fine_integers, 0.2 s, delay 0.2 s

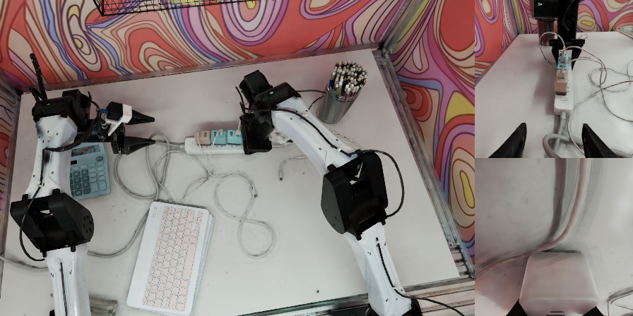R 472 -82 15, 2 29 -96, -100 7 0, 41. L 512 163 99, -1 -96 -26, -100 2 -2, 57. Camera 149 -10 792, 35 -5 -94, -15 -99 0
47228,-8166,1500,-19926,21312,2941,4144,51240,16273,9913,13805,-14284,10818,5674

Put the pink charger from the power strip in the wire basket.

48073,-7569,2515,-19740,20483,4063,0,50873,16143,9413,13948,-13984,10481,5662
